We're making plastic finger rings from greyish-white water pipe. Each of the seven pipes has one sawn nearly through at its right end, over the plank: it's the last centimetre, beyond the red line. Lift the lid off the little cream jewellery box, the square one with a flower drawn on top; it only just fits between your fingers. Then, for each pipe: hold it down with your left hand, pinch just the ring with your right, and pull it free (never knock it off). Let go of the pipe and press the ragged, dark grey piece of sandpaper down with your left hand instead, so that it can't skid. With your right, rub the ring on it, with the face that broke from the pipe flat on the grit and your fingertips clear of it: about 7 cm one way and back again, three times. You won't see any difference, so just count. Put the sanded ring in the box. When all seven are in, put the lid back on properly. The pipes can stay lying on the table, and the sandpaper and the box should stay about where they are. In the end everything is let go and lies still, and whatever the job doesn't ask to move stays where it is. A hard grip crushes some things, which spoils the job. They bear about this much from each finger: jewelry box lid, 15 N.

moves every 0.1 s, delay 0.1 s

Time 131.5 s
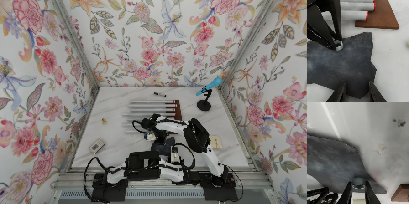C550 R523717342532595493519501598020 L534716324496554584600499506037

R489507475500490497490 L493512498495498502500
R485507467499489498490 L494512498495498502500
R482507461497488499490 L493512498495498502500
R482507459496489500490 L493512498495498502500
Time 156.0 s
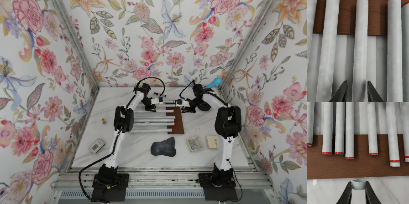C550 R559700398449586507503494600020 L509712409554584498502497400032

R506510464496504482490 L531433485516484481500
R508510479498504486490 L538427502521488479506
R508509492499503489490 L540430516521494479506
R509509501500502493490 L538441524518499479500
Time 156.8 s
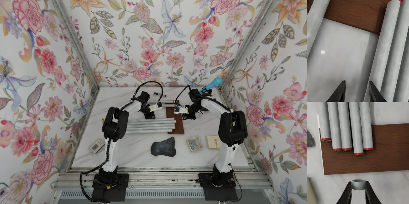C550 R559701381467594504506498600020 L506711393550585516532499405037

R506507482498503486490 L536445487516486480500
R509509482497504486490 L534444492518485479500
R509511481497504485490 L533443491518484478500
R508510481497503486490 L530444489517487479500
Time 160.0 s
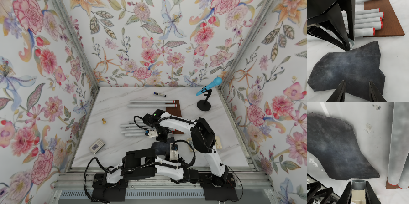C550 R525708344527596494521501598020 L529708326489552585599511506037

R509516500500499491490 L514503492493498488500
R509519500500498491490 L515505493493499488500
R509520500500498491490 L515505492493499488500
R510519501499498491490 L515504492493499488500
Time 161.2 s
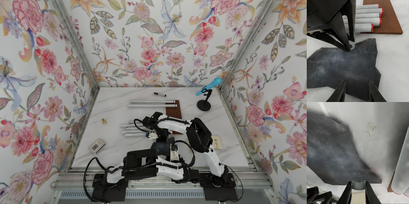C550 R527713344533594494521499598020 L531711325491555583600504508037

R502499499 L503496497498500497500
R502499499 L503497498
R501499498 L502497499
R501499498 L501498500
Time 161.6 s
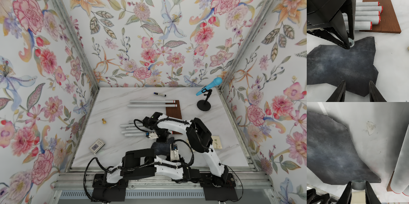C550 R528713344534594494520499598020 L532711324493558581600502508037

hold
hold
hold
hold
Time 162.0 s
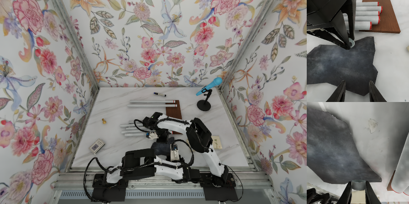C550 R528713344535594494520499598020 L532711324493558581600501508037

R494502493500498500490
R489504487500495500490
R490506488500496500490
R494509493
R499510500
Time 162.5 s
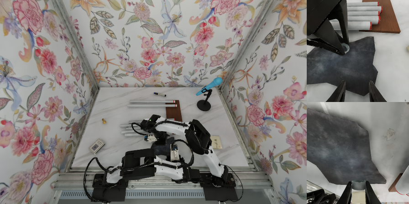C550 R525713340536593495514499599020 L532711324493558581600501508037

R500509503
R498508504
R497506505501502502490
R497505505501502502490
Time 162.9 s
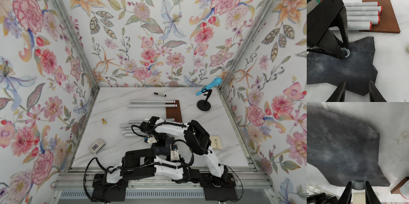C550 R526715339537593495514500599020 L532711324493558581600501508037

R497505505
R497504505501502502514
R497503505501502502514
R498503504501501502512
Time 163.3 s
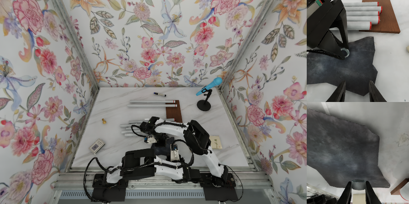C550 R525716339536593495514500599027 L532711324493558581600501508037

R499502503
R499501502
hold
R500496500
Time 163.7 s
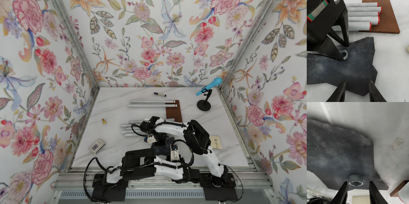C550 R525716340535594496514499599033 L532710324493557582600501508037

R501492500
R501483500
R501474500
R499464504500499506500
R498457508501498512500
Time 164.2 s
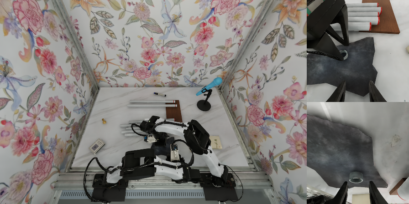C550 R525714340535593495514499599033 L532710324493557582600501508037

R498455518501496519500
R497454526502495525500
R495464534502493527529
R492475538501491528529
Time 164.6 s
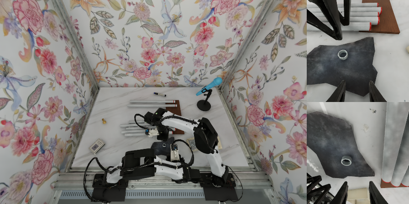C550 R525705346523597497515500599033 L532710324493557582600501508037

R488484528501491522515
R486488528502491522500
R485487531503490524500
R485486528503491522500
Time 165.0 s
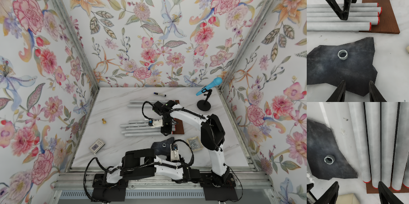C550 R527702358504600497512503599062 L532710324493557582600501508037

R487486535504492524500
R485487538504492526500
R483488531504492524500
R483492534504491525500
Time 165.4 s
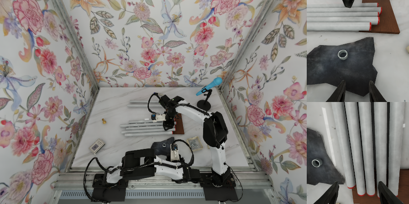C550 R527702369483599497507504600062 L532710324493557582600501508037

R481497533504491525500
R481499528503491522500
R483501526504492521500
R482499521504492520500
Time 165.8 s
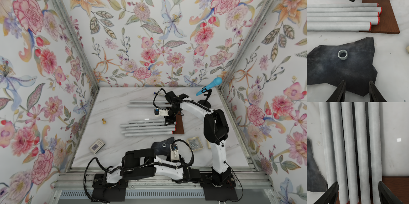C550 R526704378466594497503504600062 L532710324493557582600501508037

R482498519504493519500
R485498514503494515500
R487501508502495511500
R488502504502496508500
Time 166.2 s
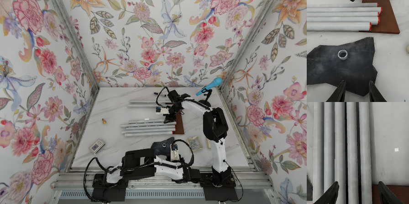C550 R525706383455589497499503600062 L532710324493557582600501508037

R489503502502497506500
R491505501502497505500
R491506501502498505500
R491506501501498505500
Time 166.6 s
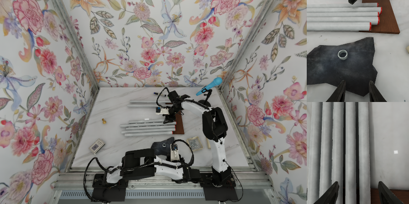C550 R524708384453588497498502600062 L532710324493557582600501508037

R491503501501498505500
R491499501501498505500
R492497501501498505500
R492496500501498504500
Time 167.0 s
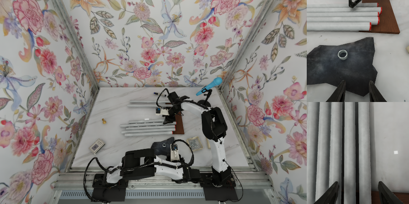C550 R524710384452588497498502600062 L532710324493557582600501508037

R492497500501498504500
R493497500501498504500
R493497500501498504500
R495498499501498503500
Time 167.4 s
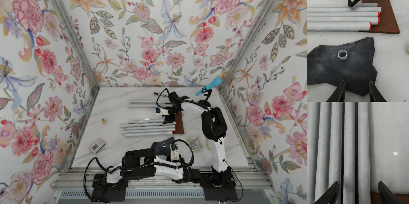C550 R523709384451587498497501600062 L532710324493557582600501508037

R497499499
R498499499
hold
hold
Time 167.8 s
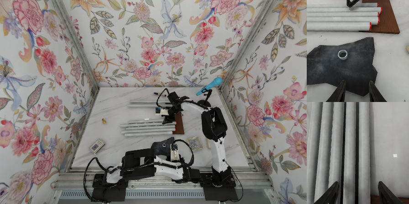C550 R522709384449586497496501600062 L532710324493557582600501508037

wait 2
R500501502
R500504503500499499500
R500506503
R500509503
R500508503
R499508503
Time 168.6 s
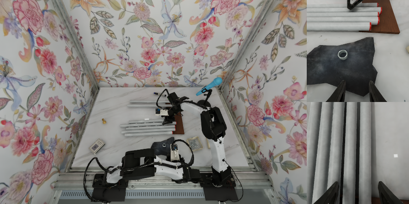C550 R522711384449586496495501600062 L532710324493557582600501508037

R499508503
R500511501
R501512500
R501511499
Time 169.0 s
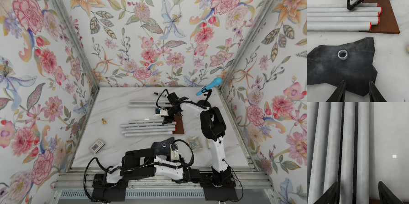C550 R522712385449586497494500600062 L532710324493557582600501508037

R501508500
R501506500
R501506500
R501506500
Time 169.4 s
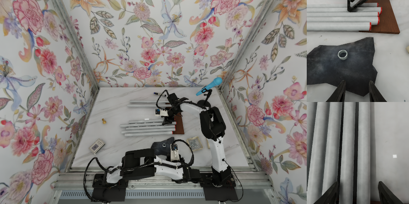C550 R522713385449586497494500600062 L532710324493557582600501508037

R501506500
R501504500
hold
hold
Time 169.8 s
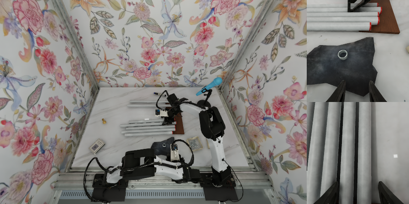C550 R522715385449586496494501600062 L532710324493557582600501508037

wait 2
R500500500500500500495
R500501500500500500495
R500502500500500500493
R500503500500500500493
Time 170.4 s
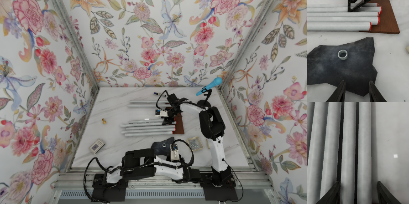C550 R522715385449586496494501600057 L532710324493557582600501508037

R500503500500500500493
R500502501500500500493
R500501507500501500493
R500501513500501500493
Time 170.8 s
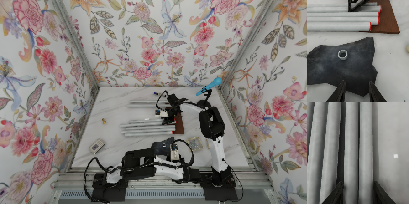C550 R522715384449586496494501600046 L532710324493557582600501508037

R500499523501502500495
R502497530501503500500
R504497534501504500500
R506497533500505499500
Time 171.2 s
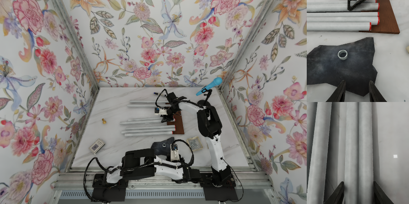C550 R520716390449586497495501600044 L532710324493557582600501508037

R506497525500504499506
R506497520500503499500
R505497516
R505497517500503499500
